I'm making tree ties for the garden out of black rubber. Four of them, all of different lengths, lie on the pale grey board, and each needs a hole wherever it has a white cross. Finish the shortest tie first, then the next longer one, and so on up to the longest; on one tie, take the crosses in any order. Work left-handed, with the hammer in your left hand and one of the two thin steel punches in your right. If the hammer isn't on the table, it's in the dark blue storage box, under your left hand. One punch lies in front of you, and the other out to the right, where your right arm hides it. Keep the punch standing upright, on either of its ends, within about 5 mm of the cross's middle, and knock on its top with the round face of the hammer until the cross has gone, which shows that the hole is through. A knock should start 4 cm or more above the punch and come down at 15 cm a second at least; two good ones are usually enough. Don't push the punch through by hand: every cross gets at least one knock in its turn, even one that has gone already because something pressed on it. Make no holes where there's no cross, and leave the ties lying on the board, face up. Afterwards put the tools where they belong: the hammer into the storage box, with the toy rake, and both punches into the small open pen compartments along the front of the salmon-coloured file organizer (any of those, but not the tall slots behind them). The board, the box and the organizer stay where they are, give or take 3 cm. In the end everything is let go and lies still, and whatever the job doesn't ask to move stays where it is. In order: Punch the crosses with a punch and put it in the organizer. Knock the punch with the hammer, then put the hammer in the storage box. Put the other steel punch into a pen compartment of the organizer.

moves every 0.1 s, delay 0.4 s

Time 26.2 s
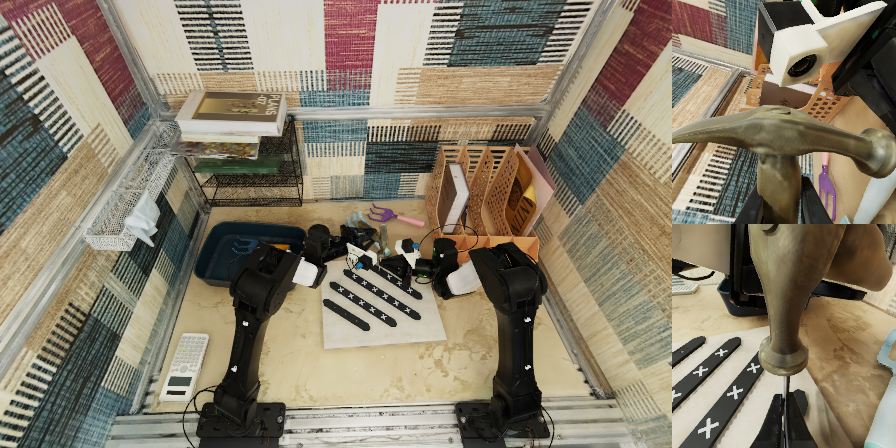C550 R531706388405514527527502596004 L527682400591501541510596474023

L496578493497500501490
R500495500502500500497 L498529495497500501490
R500491499503501501497 L500463498
R500478498507501502497 L500448499498500502490
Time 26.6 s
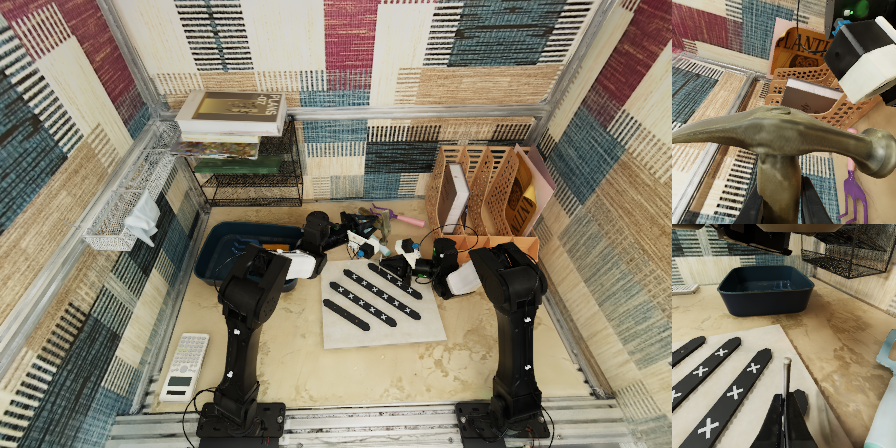C550 R531706388405514527527502596004 L527675400591497541512597480023

R500466496511501502497 L500437499
R508466490511501502497 L507444493
R515469486510501502497 L514464487
R521488483505501501497 L521486482
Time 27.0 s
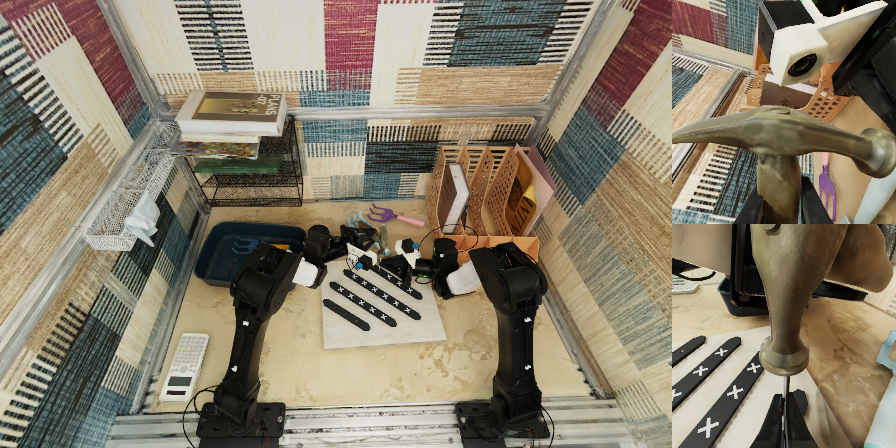C550 R531706388405514527527501596004 L527682400591501541511596474024

R524504483500500500497 L523497481
R515512488497499500497 L513498487
R506513493497498500497 L503500494
R500509494497498500497 L495499499
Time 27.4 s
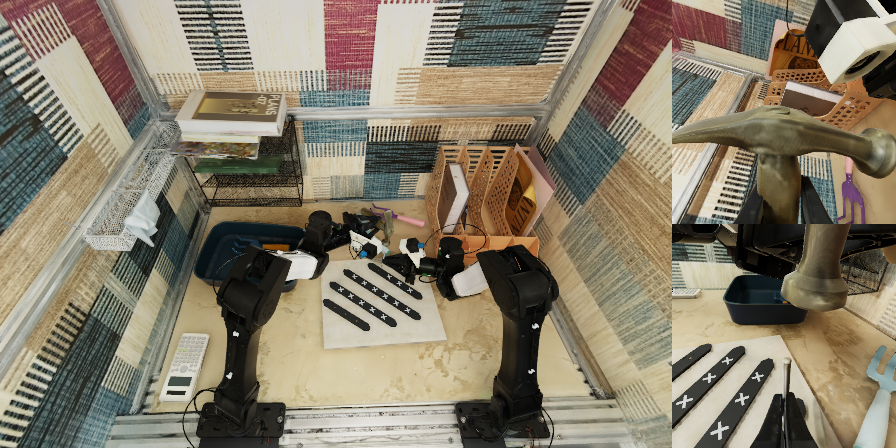C550 R535700384405512529529496596004 L532671397592499540511597477024

R499508495 L494497500
R499504496 L495495500
R500503497 L495495499
R500503497 L495494499
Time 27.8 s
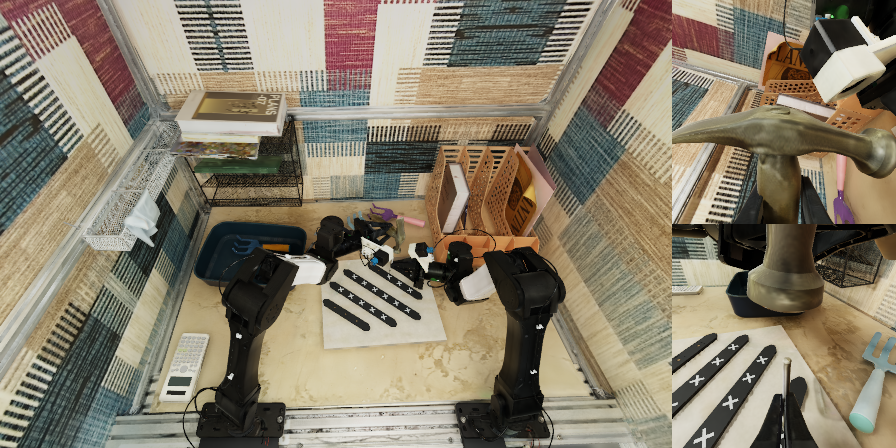C550 R538703383405513529529498596004 L536672394592500540510596476024

R499503497 L495494499
R500503497 L496493499
R500502498 L497492499
R500501498 L498491499
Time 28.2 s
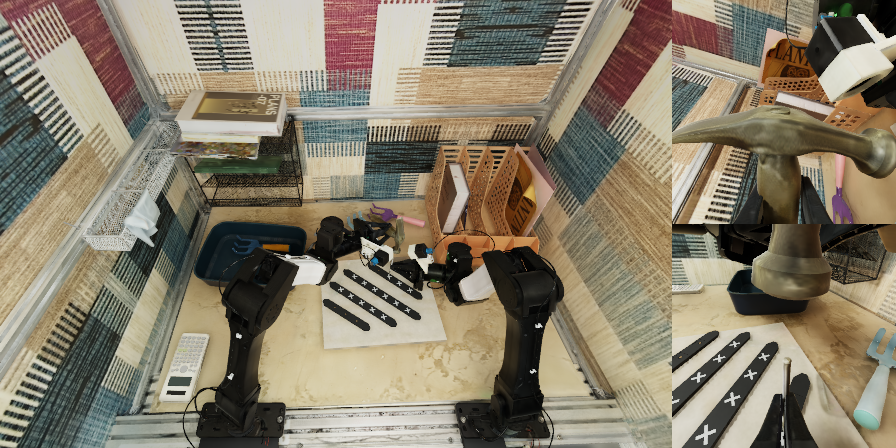C550 R538703382405513528528499596004 L536673394592501540510596476023

R500501498 L498491499
R500501498 L499492499
R500501498 L499492499
L499494500
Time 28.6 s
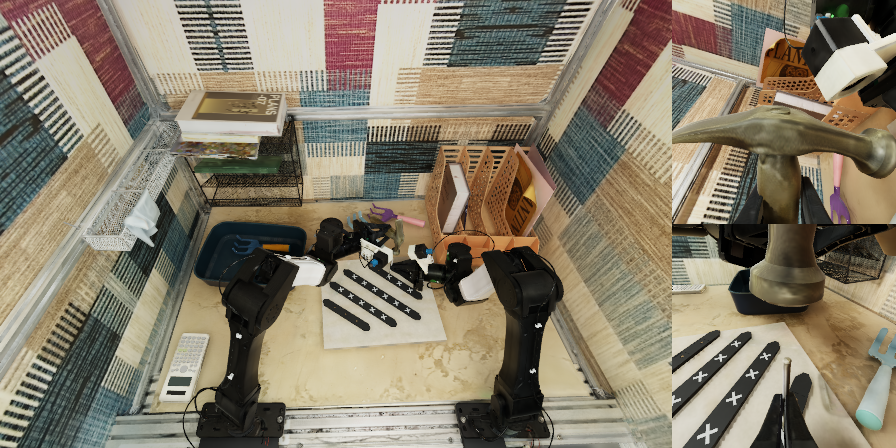C550 R538704382405513528528499596004 L535673394592501540510596476023

L500497500
hold
hold
hold
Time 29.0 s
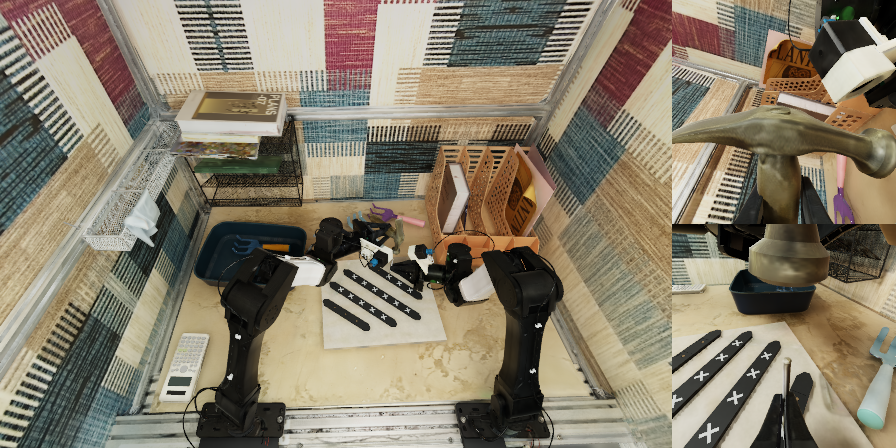C550 R538704382405513527528500596004 L535671393591499540511597477023

R500504501499500500497 L500515501
R500507502498500500497 L500529501
R500507502 L499555499
R499504502 L498581498
R499501503 L499543501496500502490
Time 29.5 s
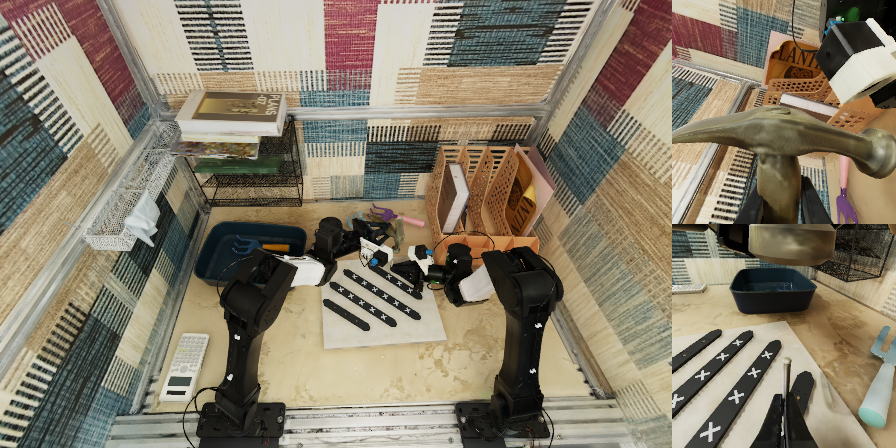C550 R538704382405513527528500596004 L535671393591499540511597478023

R499501503 L501487503496500502490
R500499503 L501447504
R500499503 L502436504
R500499503 L502476504
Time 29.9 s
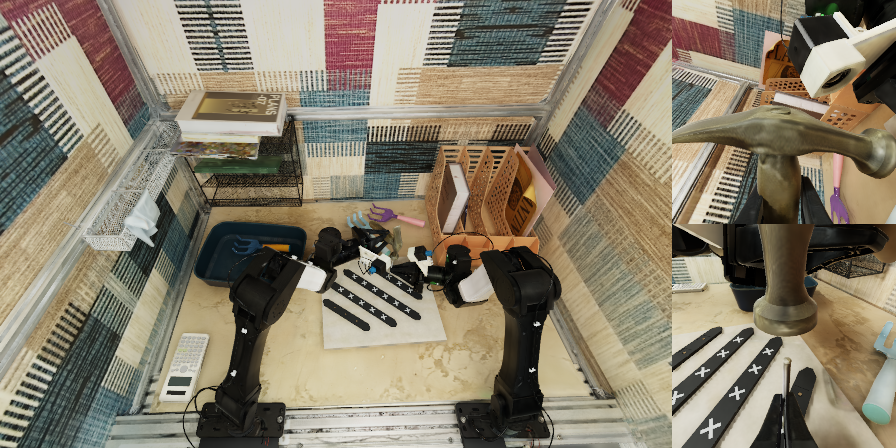C550 R538706381405514527528501596004 L535684393591499541511597477023

R499499503 L502529503497500502490
R500499503 L501580501493501504490
R500499502 L499605499492501505490
R500495501501501500497 L500553500493501504490
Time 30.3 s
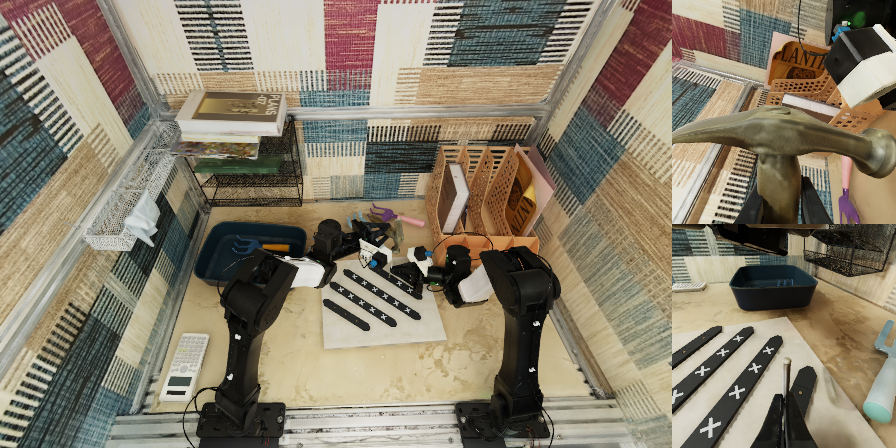C550 R538706381405514527527501596004 L535664393591493540515597483023

R500491499503501500497 L501483502497500502490
R501481498506501501497 L502449503
R501471497510501501497 L502441504
R509470491510502501497 L510459498
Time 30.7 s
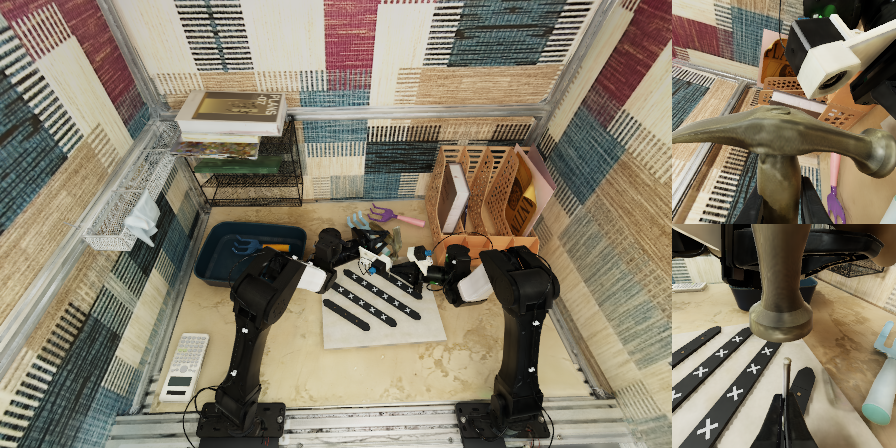C550 R538706382405514527527501596004 L534685393591498541512597477024

R516472485510503501497 L518489492497501502490
R521488482505503500497 L523515488494500504490
R524501483501503500497 L530524484494501504490
R516507489499502499497 L522522488496500503490
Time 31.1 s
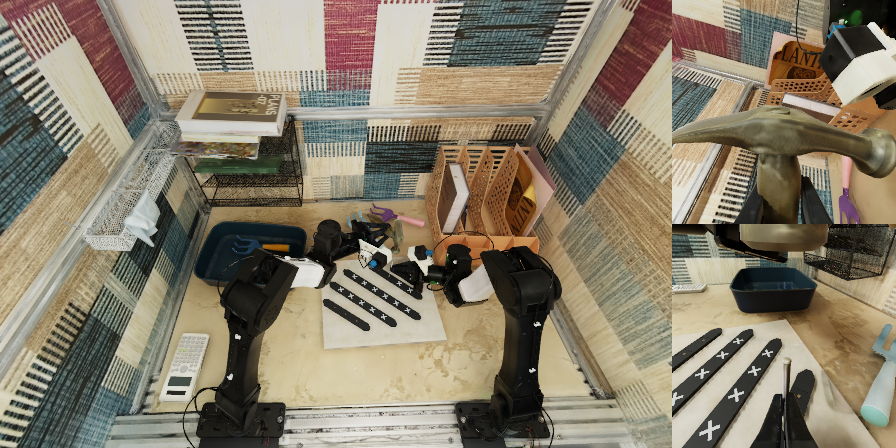C550 R538703381405512527527498596004 L534665393591494541515597482023

R508509493499500499497 L512524495496499503490
R502505496 L504524502496498503490
R501504496 L502522504496499503490
R501503496 L502520504497499503490
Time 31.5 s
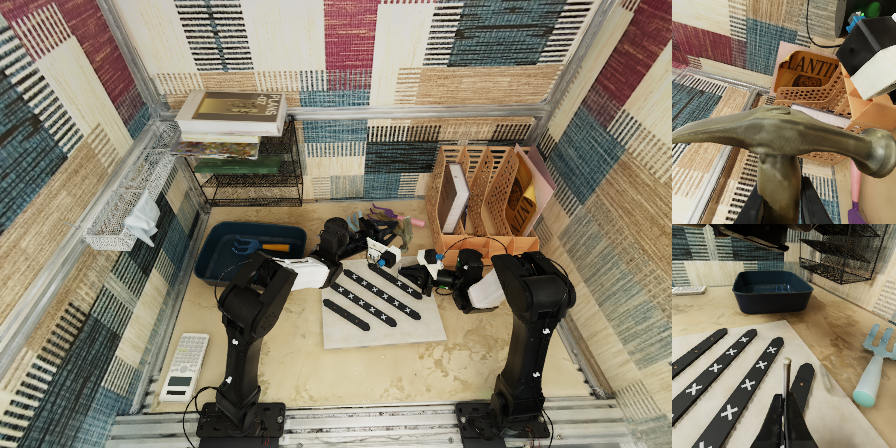C550 R545703377406512532532500595004 L541665388592495539513597480023

R501501496 L502520503497500503490
R501501497 L503520503497500503490
R501501497 L503520503497500503490
R501501497 L503519503497500502490
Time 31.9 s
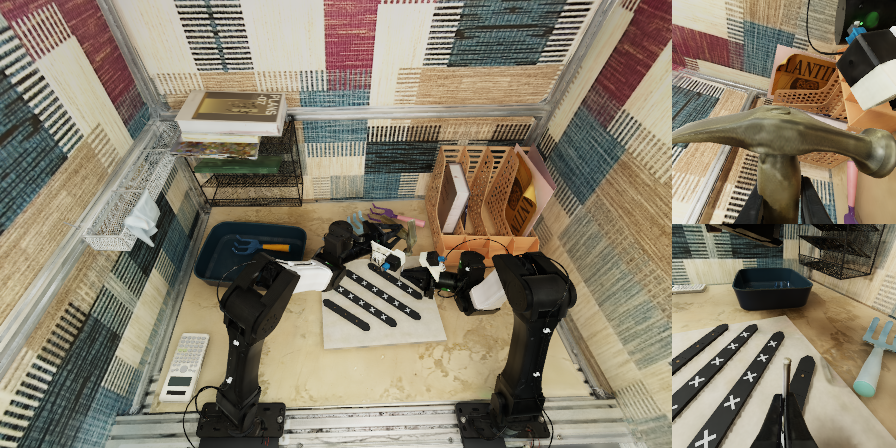C550 R545704377406513531532500595004 L542666388591496540513597480023

R501501497 L502515503497500502490
R501501498 L501507501
R501500498
L500497500
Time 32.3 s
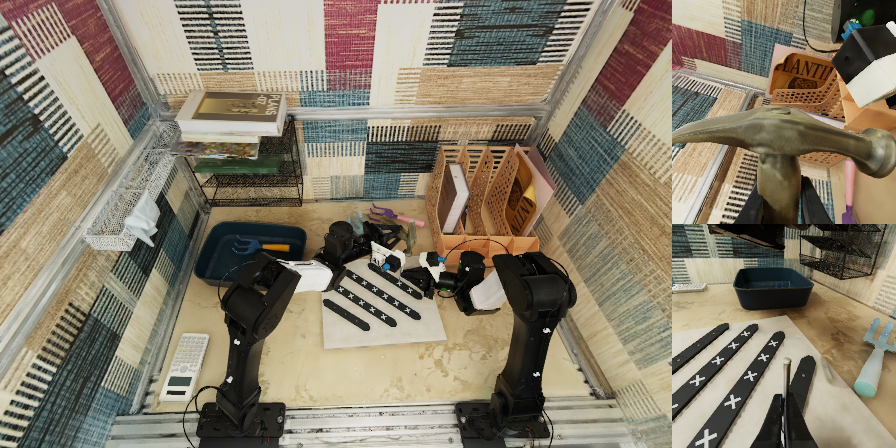C550 R545704376406513531531499595004 L542669388591498540512597478023

L500497500
L500497500
L500497500
L500497500
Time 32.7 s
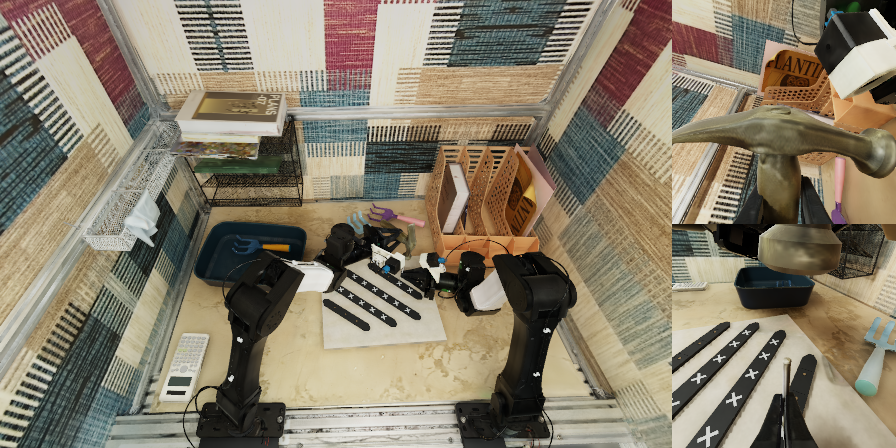C550 R545704376406513531531499595004 L542672388591500540511597477023

L500497500
L500497500
L500497500
L500496500
R500502501499500500497 L500510500
R500505502498500500497 L500524500
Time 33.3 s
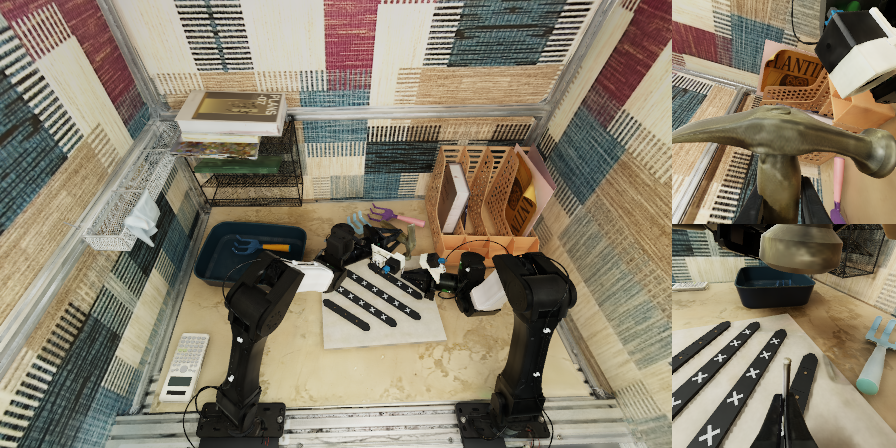C550 R545705376406513531531500595004 L542672388591500540510597476023

R500505501 L498549498
R500505502 L496575496
R500504502 L498533496
R500504502 L500474498
R499499502 L501446498
R499499503 L500434499
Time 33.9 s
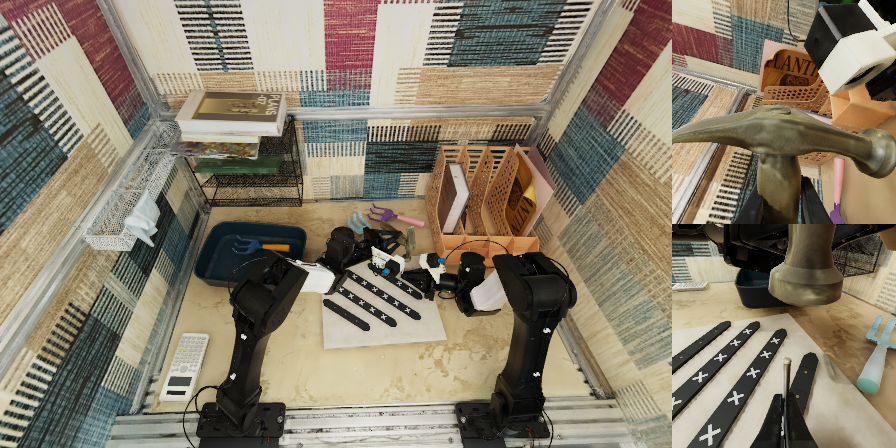C550 R545705376406513531531500595004 L542681388591499540511597477023

R499499503 L500468499504500499490
R500500503 L499517499
R500501502 L498566497
R500503501 L496592495497500503490
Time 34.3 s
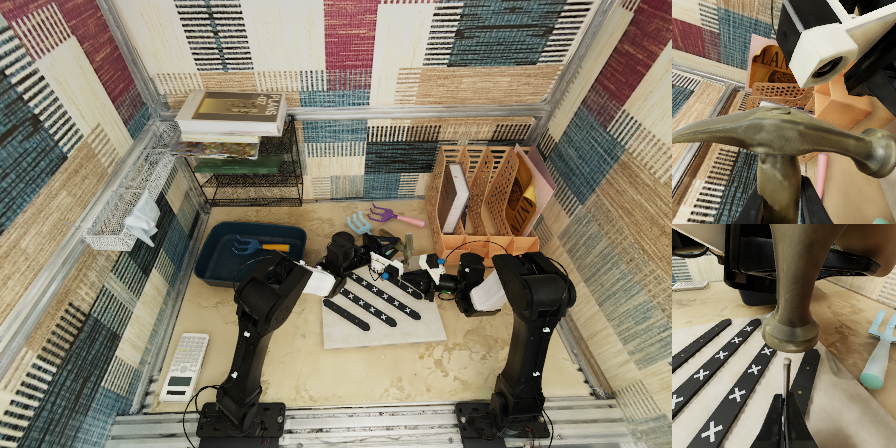C550 R545706375406514530531502595004 L542674389591500541511596476023

R500499500500501500497 L498542496497500503490
R500493499502501501497 L500472498
R500481498507500501497 L500448499
R500473496510500501497 L500439500
